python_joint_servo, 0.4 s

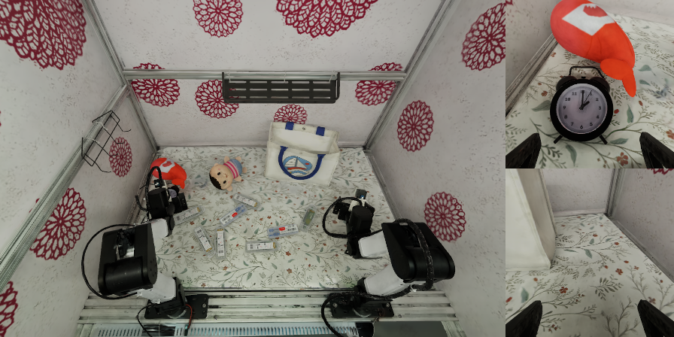R joints 0 91 13 57 18 3, 353 -354 91, 90 -30 -30, -30 -95 5, 92. L joints 13 87 30 20 -4 -3, 374 399 78, 77 24 -59, 31 -95 2, 92. Camera -128 59 886, 64 -1 -77, -1 -100 0
right.servo_j([-0.007, 1.594, 0.223, 0.998, 0.309, 0.051])
right.gripper.move(0.092)
left.servo_j([0.218, 1.525, 0.525, 0.357, -0.064, -0.054])
left.gripper.move(0.092)

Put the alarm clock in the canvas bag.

left.servo_j([0.260, 1.566, 0.602, 0.185, -0.025, -0.007])
